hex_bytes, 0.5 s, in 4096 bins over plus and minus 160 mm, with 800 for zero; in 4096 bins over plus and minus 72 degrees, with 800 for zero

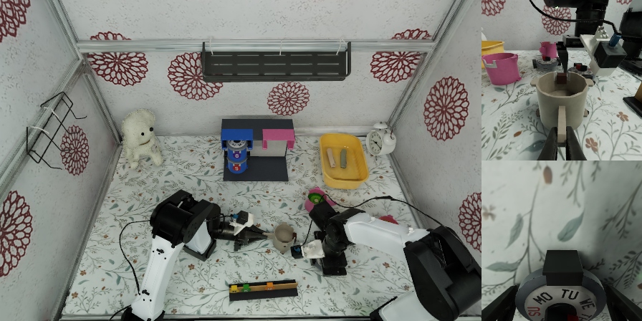R 263 881 334, 3 100 1, -4 -1 100, 89. L 71 861 405, 99 7 -9, -9 -1 -100, 7. Camera 897, 0 77 64, 100 0 0

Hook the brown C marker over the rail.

8A78344A08147EFA474F9800800800800800800FFF
